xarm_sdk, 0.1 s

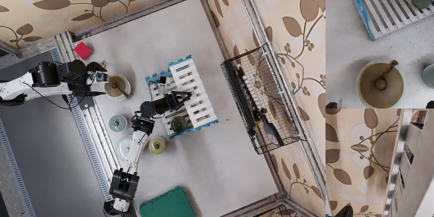R 459 59 261, 100 -5 -1, 2 10 100, 68. L 152 252 228, 60 -28 -75, -42 -91 0, 90. Camera 326 3 1296, 2 5 -100, 93 -36 0
right.set_servo_cartesian([458.7, 59.2, 261.4, 90.7, 5.6, 87.1])
right.set_gripper_position(638)
left.set_servo_cartesian([151.7, 252.5, 228.3, 179.9, -41.8, -24.9])
left.set_gripper_position(843)

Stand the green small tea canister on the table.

right.set_servo_cartesian([458.9, 62.2, 269.5, 89.2, 1.4, 88.4])
right.set_gripper_position(720)
left.set_servo_cartesian([151.7, 252.3, 228.3, 179.9, -41.8, -24.9])
left.set_gripper_position(850)
